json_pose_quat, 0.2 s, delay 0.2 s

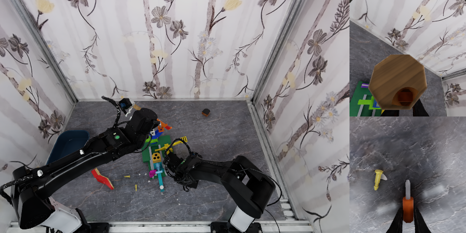R 214 -125 21, 24 -11 -96, -35 -94 2, 13. L 365 46 314, 91 -7 -41, 19 -80 57, 14. Camera -128 -65 903, 64 0 -77, 0 -100 0
{"right": {"position": [0.214, -0.125, 0.021], "rotation": [0.034, 0.975, -0.175, 0.130], "gripper": 0.013}, "left": {"position": [0.365, 0.046, 0.314], "rotation": [0.200, 0.803, 0.246, 0.504], "gripper": 0.014}}

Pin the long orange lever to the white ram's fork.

{"right": {"position": [0.214, -0.124, 0.052], "rotation": [0.031, 0.976, -0.175, 0.127], "gripper": 0.000}, "left": {"rotation": [0.199, 0.803, 0.246, 0.504], "gripper": 0.000}}
